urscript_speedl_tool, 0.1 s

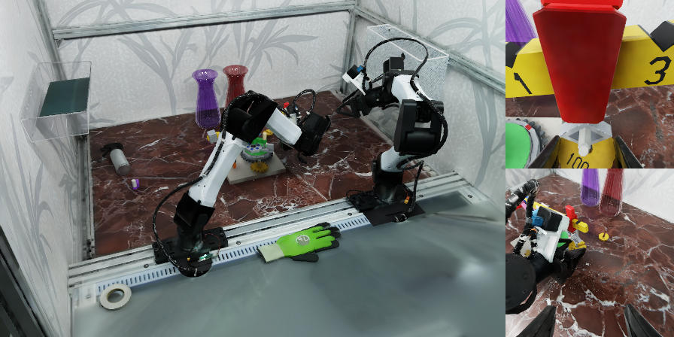R 292 640 1199, -76 49 42, 48 0 87, 60. L 115 773 1248, -34 29 89, 93 -1 36, 47. Camera 861, 0 60 80, 100 0 0

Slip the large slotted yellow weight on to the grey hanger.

speedl(in_tool([0.000, 0.000, 0.000, 0.00, 0.00, 0.00]), a=5) # right
rq_move(90) # right
speedl(in_tool([-0.022, -0.003, 0.010, 0.00, 0.00, 0.00]), a=5) # left
rq_move(250) # left
